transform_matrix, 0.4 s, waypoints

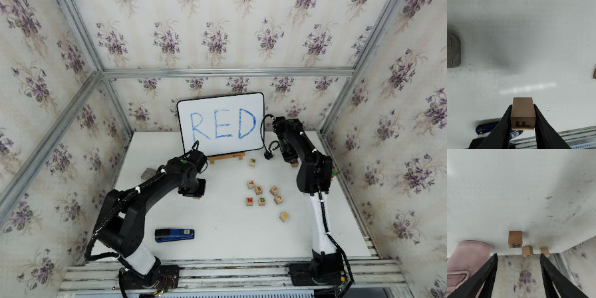R 502 -303 68, 10 -39 -92, 99 11 6, 59. L 289 150 96, 16 -9 -98, -12 -99 7, 29. Camera -133 50 875, 65 -2 -76, -2 -100 1
right matrix: -0.079 0.992 0.095 0.502 0.914 0.110 -0.390 -0.303 -0.398 0.056 -0.916 0.068; gripper: 0.059
left matrix: 0.979 -0.122 0.160 0.289 -0.109 -0.990 -0.090 0.150 0.170 0.070 -0.983 0.096; gripper: 0.029

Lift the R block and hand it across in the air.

right gripper: 0.061
left matrix: 0.591 -0.801 0.098 0.289 -0.800 -0.597 -0.058 0.152 0.105 -0.044 -0.993 0.091; gripper: 0.018
